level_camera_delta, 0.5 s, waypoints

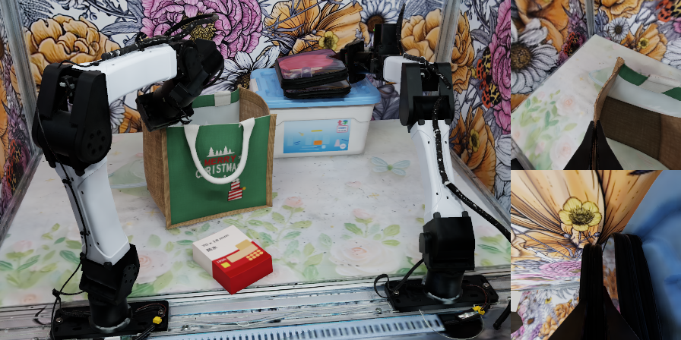R 208 485 1432, -69 17 70, 14 98 -11, 15. L -217 478 1019, -51 67 54, 74 2 67, 5. Camera 717, 0 50 86, 100 0 0

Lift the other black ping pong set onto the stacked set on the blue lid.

R509497504511503499485 L438499504501485500495
